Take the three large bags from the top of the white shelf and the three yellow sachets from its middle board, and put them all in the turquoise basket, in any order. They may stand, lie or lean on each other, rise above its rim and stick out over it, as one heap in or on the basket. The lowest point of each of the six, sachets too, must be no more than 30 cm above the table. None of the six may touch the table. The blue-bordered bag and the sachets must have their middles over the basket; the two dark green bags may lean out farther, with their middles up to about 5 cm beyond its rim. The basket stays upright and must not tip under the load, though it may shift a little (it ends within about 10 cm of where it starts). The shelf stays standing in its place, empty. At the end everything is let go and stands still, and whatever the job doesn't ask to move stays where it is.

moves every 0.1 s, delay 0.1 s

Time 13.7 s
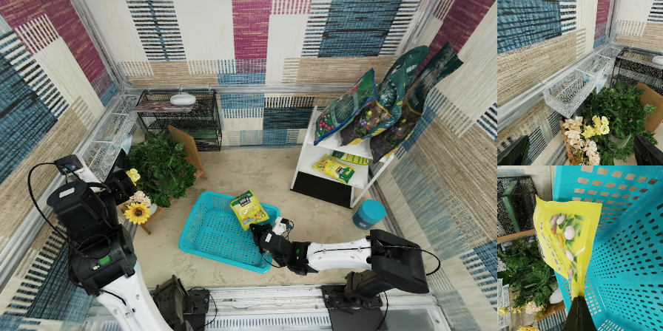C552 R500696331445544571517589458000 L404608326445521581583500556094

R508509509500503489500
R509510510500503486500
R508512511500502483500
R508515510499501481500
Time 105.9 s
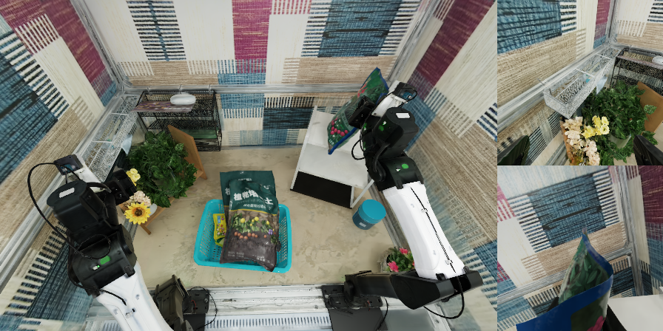C552 R585590378520495598594530482033 L404608326445521581583500556094

R473459428503485513490
R458471440500479516490
R445479448497475518490
R433486455494472518490
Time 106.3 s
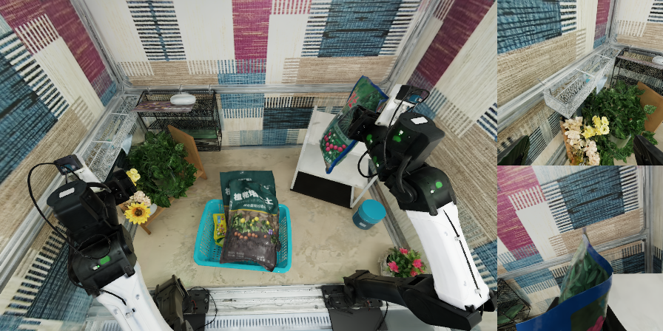C552 R569587362498506600595530500033 L404608326445521581583500556094

R428491463492473517490
R428496469491476516490
R428498471490478515490
R430498471490481514490
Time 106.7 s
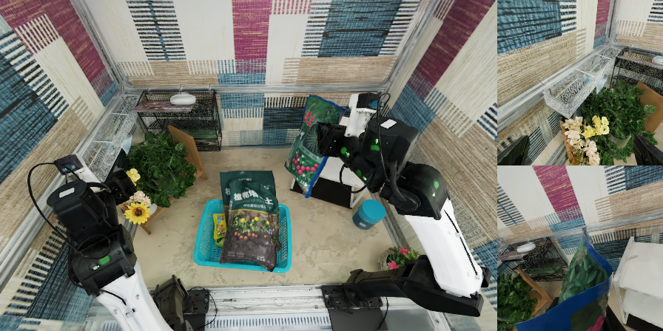C552 R540595354468523592591533524033 L404608326445521581583500556094

R432495470490483514490
R434495469491486514490
R435496468491488513490
R435493467491491518490
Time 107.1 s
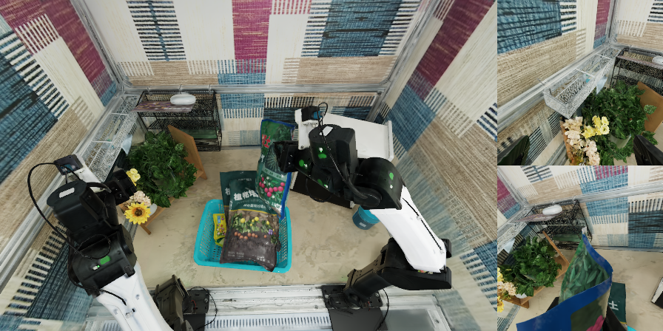C552 R513604345451538579587532538033 L404608326445521581583500556094

R435487468490493523490
R444484473490497526490
R453480478489501528490
R463489485489505524490
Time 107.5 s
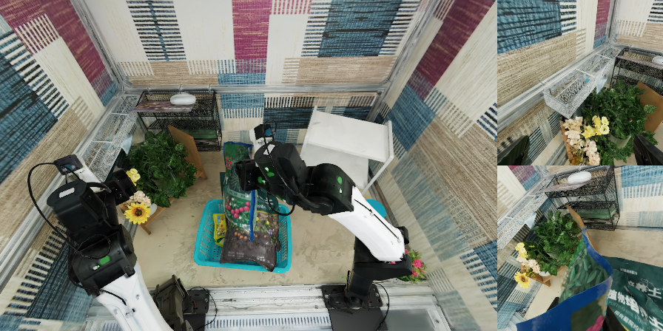C552 R490613337443545568582539542033 L404608326445521581583500556094

R469497490489507520490
R474517498488509511490
R477532505488510504490
R481541512487509501490
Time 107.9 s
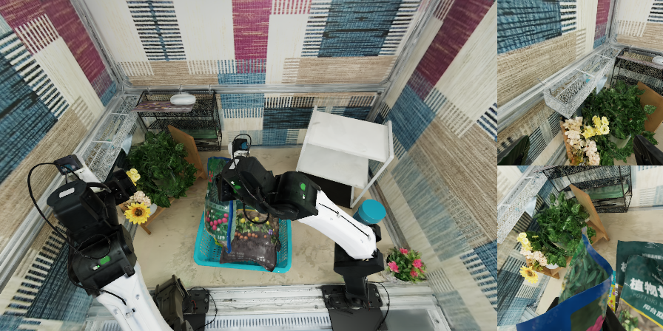C552 R478627336446555564584542535033 L404608326445521581583500556094

R485545516486508499490
R488540519484504501490
R489537523483502504490
R489529520484500507490
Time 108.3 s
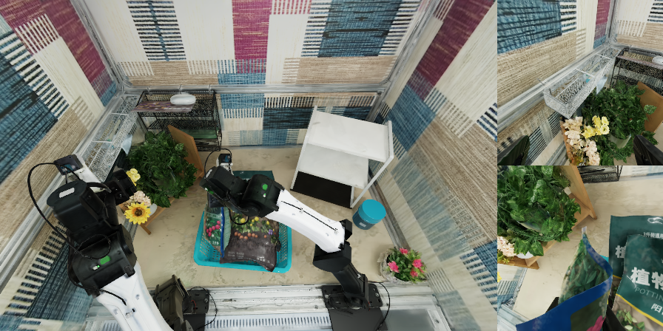C552 R472651342458572556591533527033 L404608326445521581583500556094

R487523513485499508490
R486523508487497505490
R485528507488496503490
R487525504490496503490
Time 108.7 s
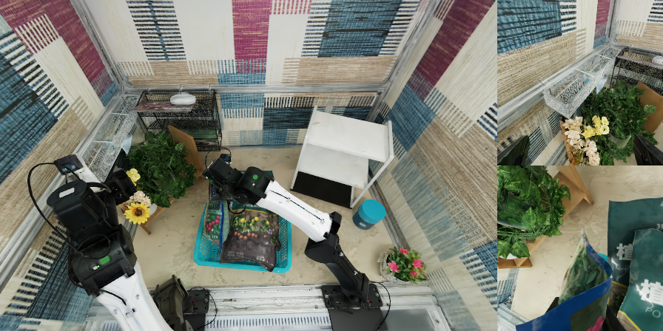C552 R469664349457578544590537522033 L404608326445521581583500556094

R491519501491496502490
R495515501492497502490
R495516501493497501490
R497514500494497500490
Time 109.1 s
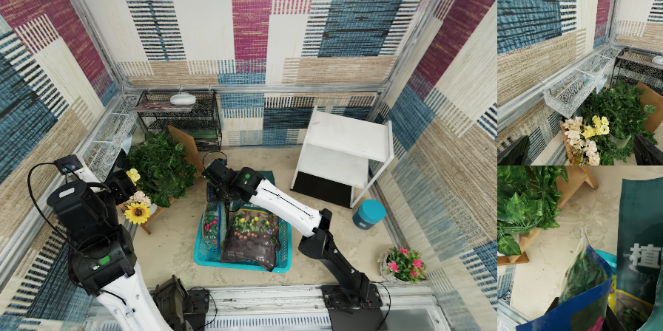C552 R466672351454581536589540522033 L404608326445521581583500556094

R499515500495498499490
R499513499496498499490
R499512498496499498490
R499511498497499498490
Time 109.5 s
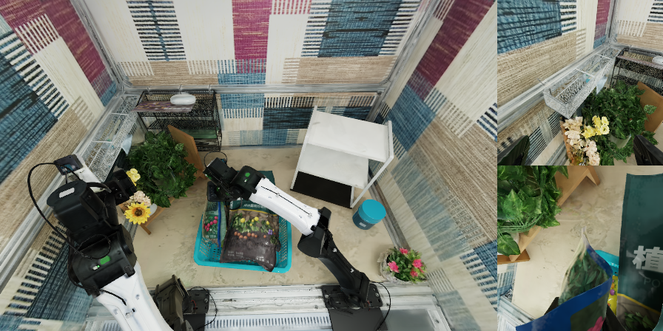C552 R466673351453582534588541523033 L404608326445521581583500556094

R499510498497499498490
R500511497497499498490
R500510497497499498490
R500510498497500498490
R500510498498500498490
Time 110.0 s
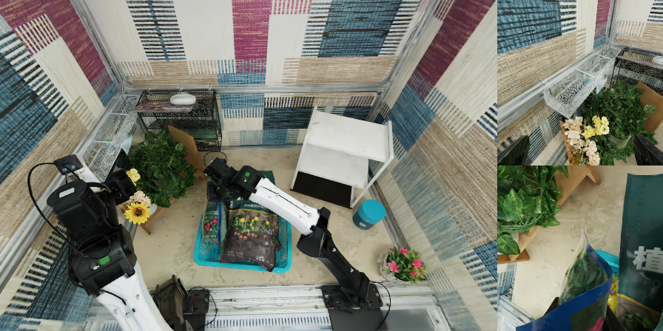C552 R466673351453582534588541523033 L404608326445521581583500556094

R500509498
R500509498
R500509498
R500505498500501499540
R500500498501501499540
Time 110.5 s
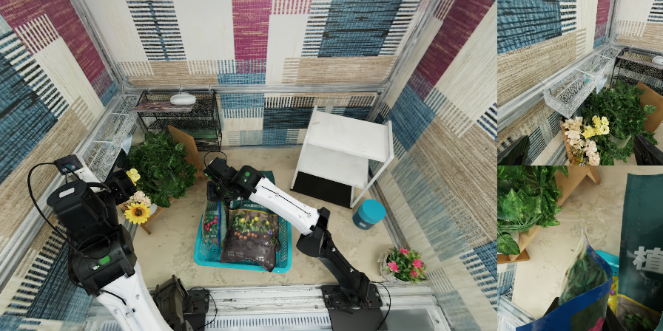C552 R466673351453582533588541523039 L404608326445521581583500556094

R500500498501502499540
R502498499501503499511
R507492497501503499506
R510486496501503499500
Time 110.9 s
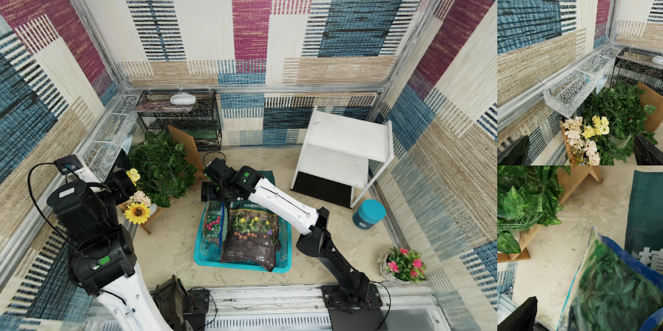C552 R465673351452582533588542524080 L404608326445521581583500556094

R520471489502504499500
R528455482503504500500
R537439475505505501500
R545423467506505504500
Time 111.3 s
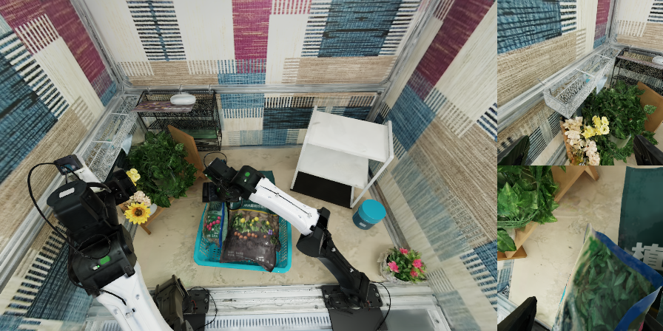C552 R468672349455583532589538524080 L404608326445521581583500556094

R549417464506505505500
R551421464505505506500
R544442472504506504500
R537461478502506502500
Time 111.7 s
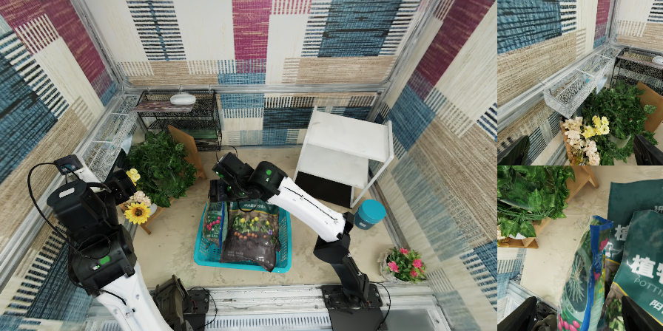C552 R479651340451579537587542527080 L404608326445521581583500556094

R527477485501506501500
R519484490500506501500
R516485493500505501500
R514481493501505503500
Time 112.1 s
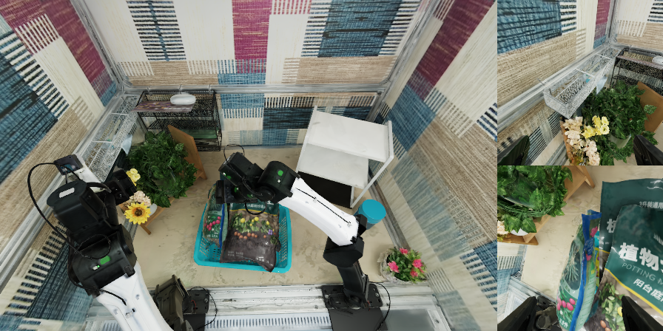C552 R482650338453580537588540526080 L404608326445521581583500556094

R514480494502505503500
R513479494502505504500
R512481495502504503500
R510485496501503503500
